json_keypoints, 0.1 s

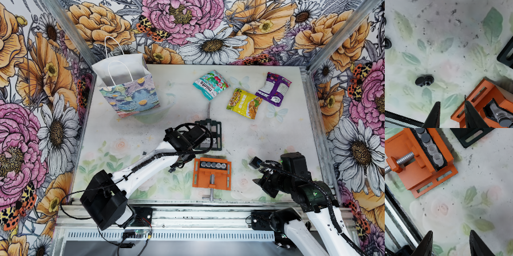R 163 -206 134, 27 38 -88, 82 -57 0, 42. L 229 98 89, 5 5 -100, 46 -89 -2, 27. Camera 58 51 912, 35 0 -94, 4 -100 1
{"right": {"points": [131.3, -251.9, 240.0, 137.9, -188.4, 133.8, 188.6, -223.6, 133.8]}, "left": {"points": [223.0, 92.8, 209.0, 240.2, 77.4, 88.9, 218.5, 119.3, 89.7]}}

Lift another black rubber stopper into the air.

{"right": {"points": [131.3, -251.9, 240.0, 137.7, -188.2, 133.8, 188.8, -223.8, 133.8]}, "left": {"points": [227.2, 136.8, 211.9, 257.5, 126.3, 93.8, 225.8, 162.3, 92.2]}}
